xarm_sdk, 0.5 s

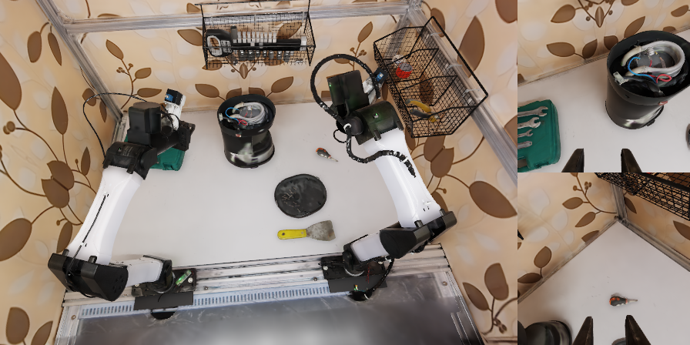R 340 -288 381, 74 -36 -57, -59 -76 -28, 24. L 355 174 337, 76 -35 -54, -42 -91 0, 27. Camera -190 -1 956, 52 -2 -86, -8 -100 -2
right.set_servo_cartesian([340.5, -288.2, 381.0, -154.1, -50.6, -58.3])
right.set_gripper_position(216)
left.set_servo_cartesian([354.5, 173.5, 337.1, -179.7, -57.2, -25.1])
left.set_gripper_position(243)

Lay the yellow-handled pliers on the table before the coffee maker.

right.set_servo_cartesian([321.9, -355.8, 414.4, -153.6, -47.8, -74.0])
right.set_gripper_position(223)
left.set_servo_cartesian([354.3, 173.6, 337.1, -179.7, -57.1, -25.0])
